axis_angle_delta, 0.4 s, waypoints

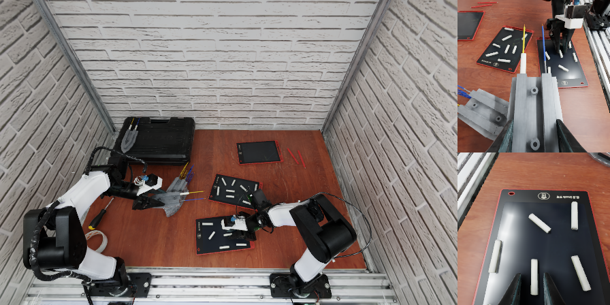R 175 -72 21, -13 75 -65, 99 16 -2, 22. L 256 184 156, 6 -81 -58, -100 -8 1, 42. Camera -134 -58 910, 63 0 -78, 0 -100 1

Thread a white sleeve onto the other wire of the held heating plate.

right position: 0.1 0.1 -0.2; rotation: 0.61 -0.79 -0.11 0.2; gripper: 2.2
left position: 0.0 0.0 0.0; rotation: -0.37 -0.93 -0.01 0.1; gripper: 0.0
